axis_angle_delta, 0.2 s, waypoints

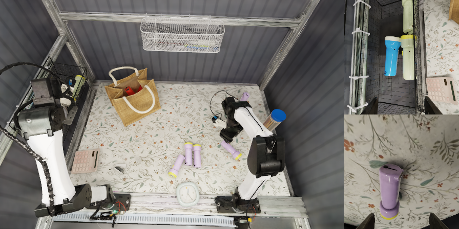R 310 -296 95, -9 -19 -98, 72 -69 7, 61. L 262 424 407, 53 49 -69, -2 -81 -59, 53. Camera -98 6 968, 53 1 -85, 2 -100 0

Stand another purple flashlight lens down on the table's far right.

right position: -0.9 1.0 -0.3; rotation: 0.70 0.07 -0.71 5.8; gripper: 6.2
left rotation: -0.54 0.59 0.60 0.1; gripper: 5.3
